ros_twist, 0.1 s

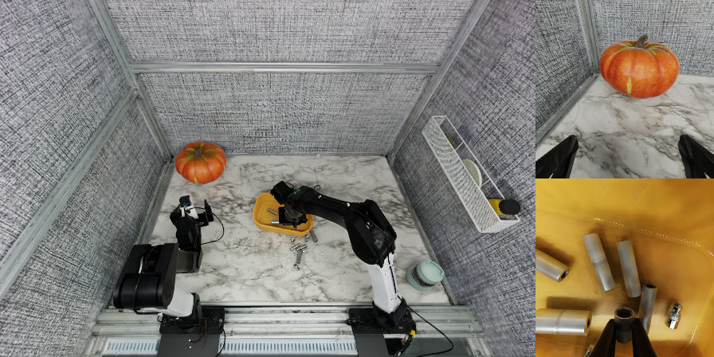R 351 -30 28, 23 0 -97, 3 -100 0, 15. L 366 350 124, 96 23 -18, 23 -97 0, 92. Camera -109 66 872, 63 0 -78, 0 -100 0

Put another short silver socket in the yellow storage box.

right_twist: {linear: {x: 0.001, y: -0.001, z: 0.005}, angular: {x: 0.00, y: 0.00, z: 0.00}}
right_gripper: {position: 0.000}
left_twist: {linear: {x: 0.000, y: 0.000, z: 0.000}, angular: {x: 0.00, y: 0.00, z: 0.00}}
left_gripper: {position: 0.092}
